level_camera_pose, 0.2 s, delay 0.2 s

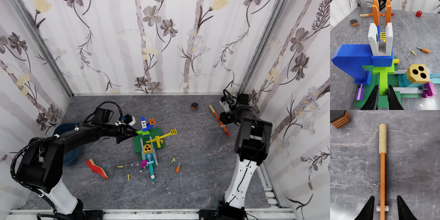R 340 850 637, -16 85 50, 95 -1 31, 31. L -154 770 487, 84 50 20, 23 0 -97, 11. Camera 903, 0 77 64, 100 0 0
R585713409484585550595499531031 L461692372584550520523500403011

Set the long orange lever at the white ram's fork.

R584720410484586548595501530030 L462692372585549520522501402000
